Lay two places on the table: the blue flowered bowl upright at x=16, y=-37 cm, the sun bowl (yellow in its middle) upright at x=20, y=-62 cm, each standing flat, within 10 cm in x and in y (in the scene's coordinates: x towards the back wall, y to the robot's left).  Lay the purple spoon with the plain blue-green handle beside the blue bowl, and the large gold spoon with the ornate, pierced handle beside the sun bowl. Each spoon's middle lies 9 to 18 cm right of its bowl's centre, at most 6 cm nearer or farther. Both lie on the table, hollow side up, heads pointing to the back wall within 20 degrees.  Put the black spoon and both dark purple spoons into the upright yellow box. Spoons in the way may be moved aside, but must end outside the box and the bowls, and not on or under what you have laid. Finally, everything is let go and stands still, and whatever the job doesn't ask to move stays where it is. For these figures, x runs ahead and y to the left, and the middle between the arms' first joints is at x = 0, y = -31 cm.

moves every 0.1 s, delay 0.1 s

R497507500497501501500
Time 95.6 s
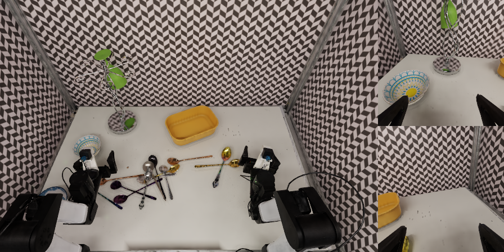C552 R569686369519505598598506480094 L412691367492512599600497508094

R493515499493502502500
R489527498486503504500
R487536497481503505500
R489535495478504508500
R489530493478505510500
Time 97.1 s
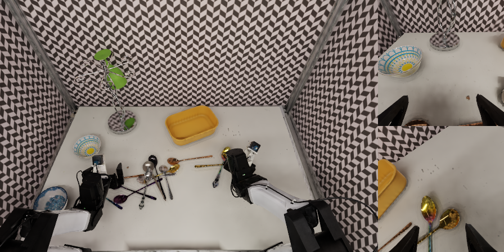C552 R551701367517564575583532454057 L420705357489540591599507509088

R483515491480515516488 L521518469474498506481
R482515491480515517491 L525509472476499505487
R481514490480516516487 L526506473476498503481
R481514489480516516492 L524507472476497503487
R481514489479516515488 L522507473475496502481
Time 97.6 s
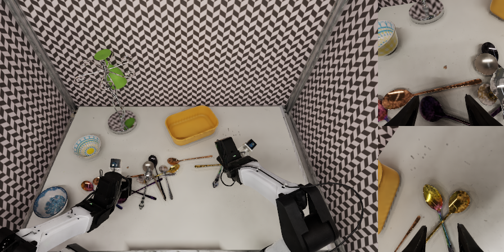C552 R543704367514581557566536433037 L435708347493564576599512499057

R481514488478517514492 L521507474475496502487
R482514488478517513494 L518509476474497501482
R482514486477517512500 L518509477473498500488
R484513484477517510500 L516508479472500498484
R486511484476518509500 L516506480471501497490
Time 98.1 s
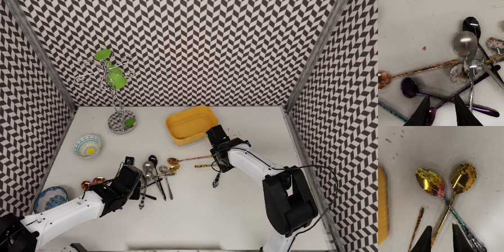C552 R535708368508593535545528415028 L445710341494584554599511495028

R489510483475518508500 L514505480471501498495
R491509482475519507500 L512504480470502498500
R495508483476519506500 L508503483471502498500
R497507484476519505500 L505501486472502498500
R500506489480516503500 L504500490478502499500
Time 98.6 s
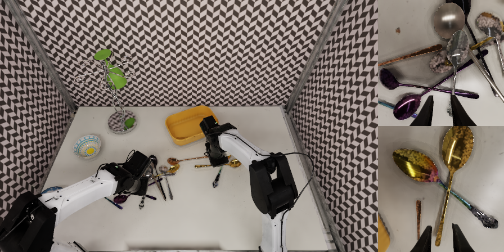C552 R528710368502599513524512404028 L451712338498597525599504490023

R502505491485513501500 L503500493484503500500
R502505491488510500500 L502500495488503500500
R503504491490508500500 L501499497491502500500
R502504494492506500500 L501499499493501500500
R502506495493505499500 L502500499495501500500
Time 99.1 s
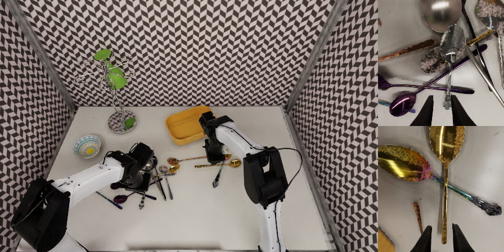C552 R526711369499600503512504401028 L453713338500599512599501488023

R502506496493505499500 L502500500495501500500
R503505495494504499500 L501499499496501501500
R504504493494503498500 L500498500497501501500
R505503492494502498500 L499497499
R505502492495501498500 L499496499
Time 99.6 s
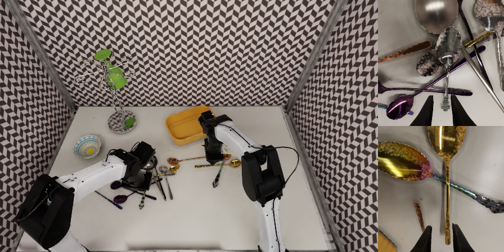C552 R526712370498600502509502400028 L454714339500599510599501487023

R505502493495501498500 L499496499
R505503492495501498500 L499496499
R505502494495501498500 L499498499
R504502495497501499500 L498500498
R503501497 L498500498
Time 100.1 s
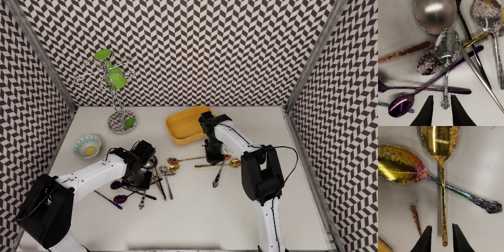C552 R527713369500600498508499400028 L454713338500600509599501486023

R501500498
hold
hold
hold
R501505499500499500500 L503504500
R502509500500498500500 L506508499
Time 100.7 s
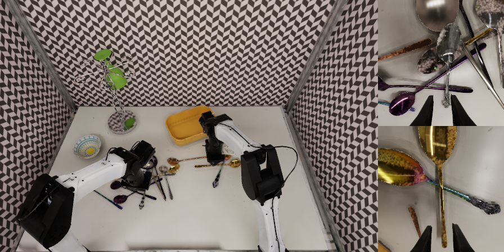C552 R527713368500600498508498400028 L453713338500600508599502487023

R503514501500497500500 L507512498500501499500
R502516504501496500500 L507515497
R501514505502496500500 L506514496
R500514505502497501500 L504515495
R499515505502497500500 L502514495
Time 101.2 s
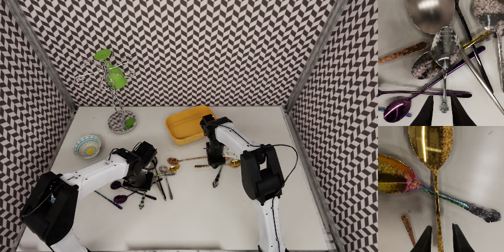C552 R528717367500600497509497400028 L455716339500600508599501485023

R499513505 L501513495
R499513505 L501513495
R499514505 L500513495
R500515504 L500514495
R500515504 L500514494
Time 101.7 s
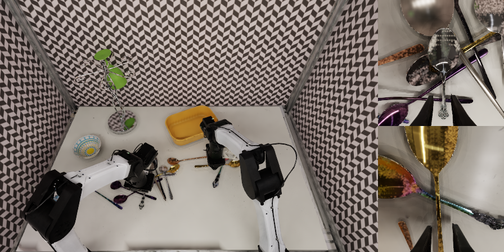C552 R528720368500600497509497400028 L455718339501600508599501485023

R500512504 L500512494
R500509504 L500509494
R500506504 L500507494
R500506503 L500507494
R500506503 L500506494
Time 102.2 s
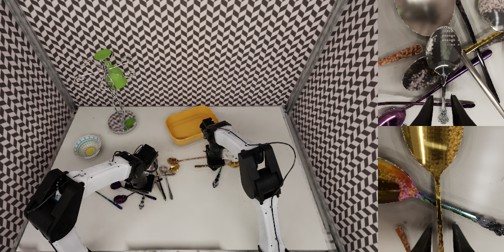C552 R528721368500600497509497400028 L455720338500600508599501485023

R500506503 L500503497
R500505502
R500505502
R500505501
R500505501
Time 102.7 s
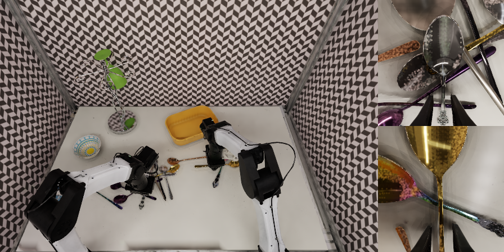C552 R528722368500600498511498401028 L456721338500600508599501486023

R500505501
R501505500
R501505500
R501504500
R501504500
R501504500
R501504500
R501503500
R501502500
R501501500
R501500500
L500500499500500501477
L500500500500500501477
L500500500500500500494
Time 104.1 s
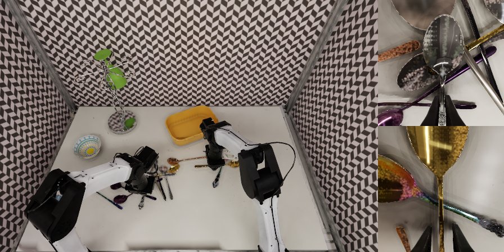C552 R528722368500600498512498401028 L456721338500600508599501486005

hold
hold
hold
R501500500499500500472
R501500500499500500472
R501500496498500500490
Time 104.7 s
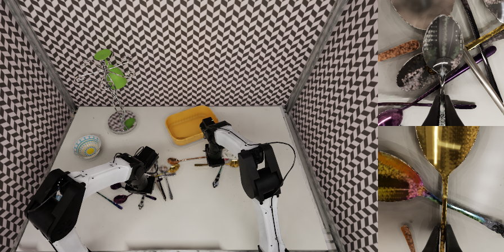C552 R528722370499600500512500401005 L456721338500600508599501486005

R501500496498501500495
R501500496498501500495
R501500496498501500495
R501500496
R501500496
R501500496 L500496500501500500496
R501500496 L500492500
R501496496 L500488500502500499496
R501492496499500500495 L500483501503500499496
R501488497500500500495 L499474502505500498496
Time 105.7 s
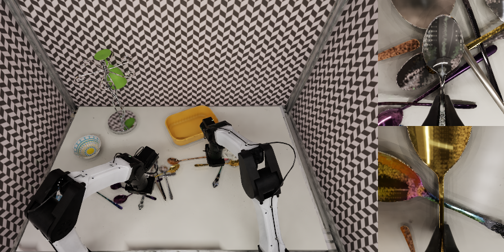C552 R528722369499600499512499401005 L455721337500600507599501486005

R500483498501500500495 L499465503506500497496
R501473500504500501495 L494461516508500496496
R501463504508500503495 L489462527508500496496
R510456508511500504495 L483468538508501497496
R521450509513500504495 L480474540507502498496
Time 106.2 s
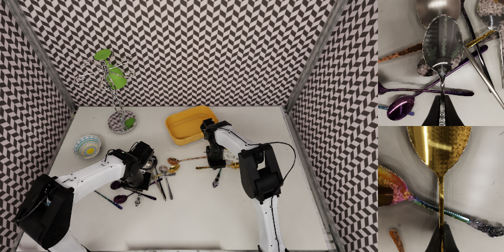C552 R530721366501600495511495401005 L451712342502599511599500488005

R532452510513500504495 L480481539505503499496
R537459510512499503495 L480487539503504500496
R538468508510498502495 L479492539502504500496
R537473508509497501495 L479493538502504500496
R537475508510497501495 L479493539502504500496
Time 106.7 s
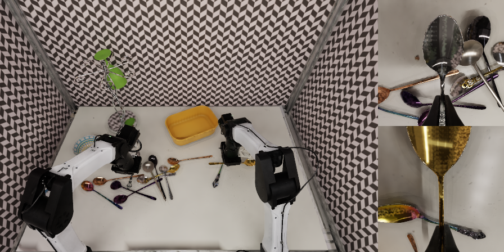C552 R548714366499600497506497400005 L440709358501599514599501490005

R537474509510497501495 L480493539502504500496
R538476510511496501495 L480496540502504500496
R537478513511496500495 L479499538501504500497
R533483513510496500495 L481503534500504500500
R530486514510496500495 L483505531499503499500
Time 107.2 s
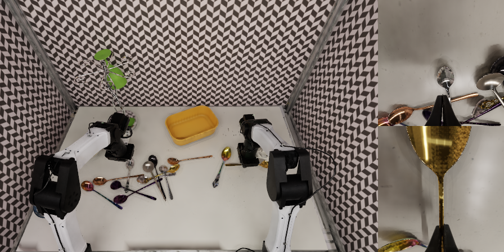C552 R563714365499600495505495400005 L431711371499599514599502489000

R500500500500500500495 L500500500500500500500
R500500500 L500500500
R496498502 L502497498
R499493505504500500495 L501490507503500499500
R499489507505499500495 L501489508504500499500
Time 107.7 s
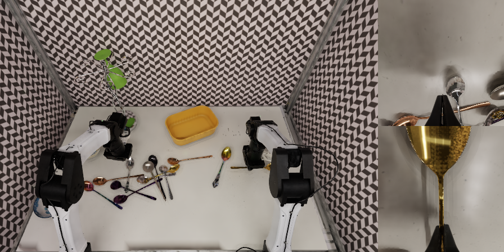C552 R566717363499600490505490401005 L430715371499600510599502489000

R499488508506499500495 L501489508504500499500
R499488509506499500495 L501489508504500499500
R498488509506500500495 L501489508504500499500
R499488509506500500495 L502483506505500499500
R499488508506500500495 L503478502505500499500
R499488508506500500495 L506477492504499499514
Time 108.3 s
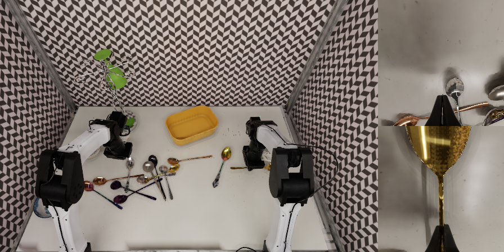C552 R566717363499600491505491400005 L430712372499599512599502489002

R499490508505500500495 L509475484503497499508
R500493506504500500495 L510482478501496499509
R500498504 L511492473498495499500
R502499505 L508501474495494499509
R503499505502499500495 L506505477494494499507
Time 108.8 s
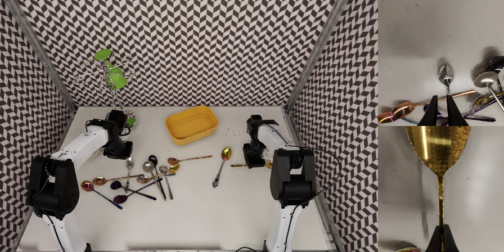C552 R566715364499600495505495400005 L433707367500599514600501493015

R507500508503499500495 L505505481494493500510
R510502510504498500495 L505504483494493500507
R513503512504498500495 L504504485494494500505
R512505511504498500495 L503505487495495500500
R510506510503498500495 L502506488495495500500
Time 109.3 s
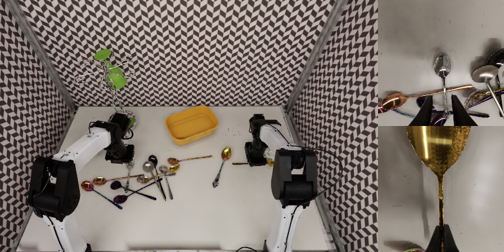C552 R569715367499600499505499400005 L435708363499600509600500501026

R508508508502497500495 L502508489495496500500
R507510507 L503510490494496500500
R505511505501498500495 L502510490494497500500
R504512504 L503512491494498500500
R503514502 L503514491494499500500
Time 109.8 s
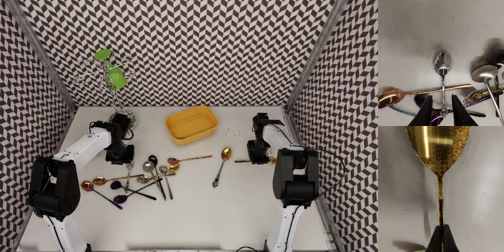C552 R571715370499600504506504400005 L435708362500600507600500505026

R503514499 L502513492495499500500
R503514497497499500495 L502512493495500501500
R502514496496499500495 L502510493496500501500
R502514495496499500495 L502510493496500501500
R502514495496499500495 L501509493496500500500
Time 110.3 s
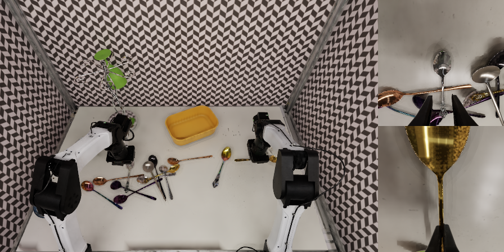C552 R571715371499600506506506400005 L436709362500600506600500506026

R502514495496499500495 L501509493496500500500
R502514495496499500495 L501509494496500500500
R501512495496499501495 L500507494497500501500
R501507496 L500505495
R500502499 L500502497
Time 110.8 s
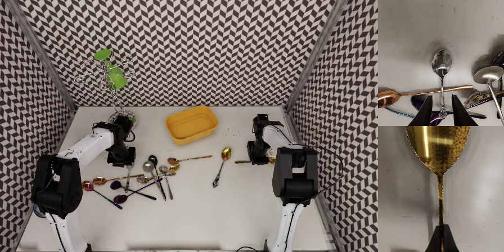C552 R571718370499600502507502400005 L436711361499600503600501506026

hold
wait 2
R499501499 L499505498499500500500
R500503500 L500510497498500500500
R500506499 L500516496497500500500
R500508500 L500520498
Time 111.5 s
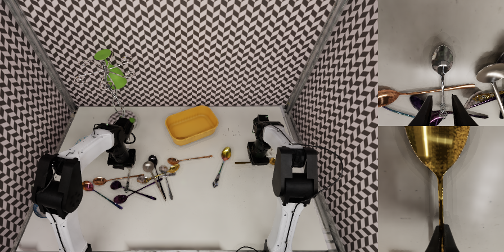C552 R571719370498600502508502400005 L436715358498600499600502506026

R500508500 L500519500
R500507501 L501517502
R500504502501500499523 L502513505
R500502502501500499523 L502511507
R500501502501500499517 L502510506
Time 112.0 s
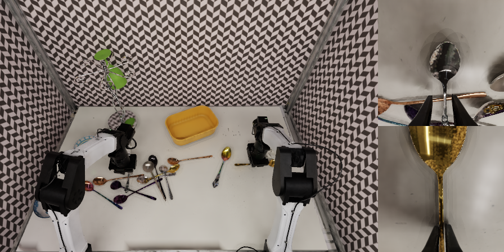C552 R571721370498600502508502400026 L435720357498600498600502506026

L502510506
R500498500 L502507504
R500494500501500499500 L501504504
R501488500502500499500 L501502504
R501483499503500499500 L501501504
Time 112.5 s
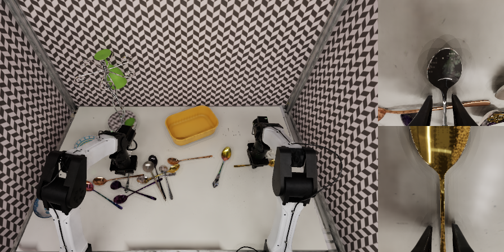C552 R571721370498600502508503400027 L435722358498600499600502506026

R497471499506498499500 L501501504501501499495
R492460499508496498500 L501501504501501499495
R481456498510492497500 L501501503501501499476
R471459497510488497500 L500501503500501500479
R462471494508483495500 L500501502500500500493
R461480494506480494500 L500501501500500500493
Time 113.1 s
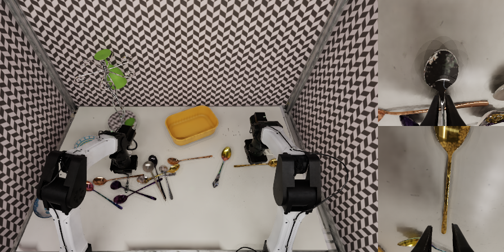C552 R563710369499599512518512402027 L436723358499600499600501506008

R462486495506478493500 L500501501500500500493
R463487498507478492500
R468488499508478492500 L500497501
R470487502509478492500 L500493501501500500493
R476488503509478491505 L500489501502501500493
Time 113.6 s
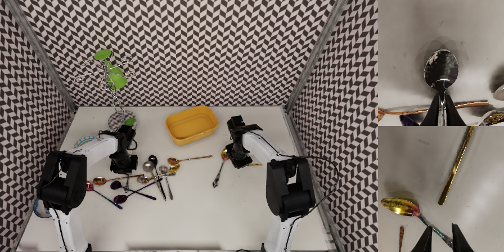C552 R547711365503599513547510412027 L436723358499600499600501506008

R480488505509478491505 L501484502503501499493
R484488505509477491500 L500474502505500499493
R487489505508477491500 L499463501506500499493
R489489506508477490500 L497454510507500498493
R490489506508477490500 L495447521509500498493
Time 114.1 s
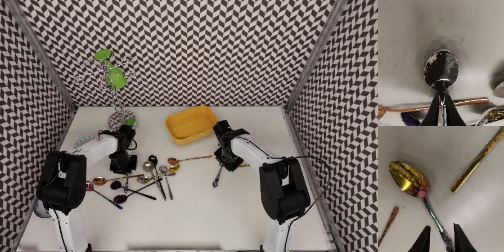C552 R540712365508598518573506432031 L436718359499600500600501505008

R492490506508476490500 L493453534509501498493
R493491506507477489500 L490464537507501499493
R494490507507479490500 L488480537503501500493
R494490508507481492500 L488495534
R496493507506486494500 L489504530497502501493
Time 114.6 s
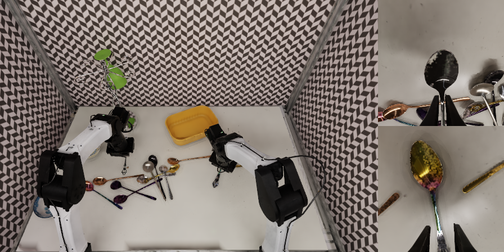C552 R537714364513596523589499454031 L433710376501600508600499505008

R497494507505490495500 L490506528498502501493
R497492507505494497500 L494500517
R497491507505496498500 L495500511499501500493
R497492506504498499500 L496502507498501500493
R498492505504499499500 L496504509498501500493
